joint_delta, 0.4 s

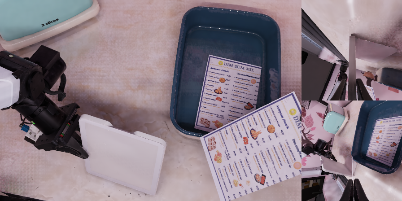R joints -26 80 69 -85 -60 -32, 254 -269 233, 36 80 -48, 22 -57 -79, 0. L joints -15 87 50 -67 46 -97, 159 140 94, -32 -64 -70, 94 -15 -29, 14. Camera 8 -28 808, 37 7 -93, 18 -98 0

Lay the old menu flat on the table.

R478492458492515472499 L497500502499487496486
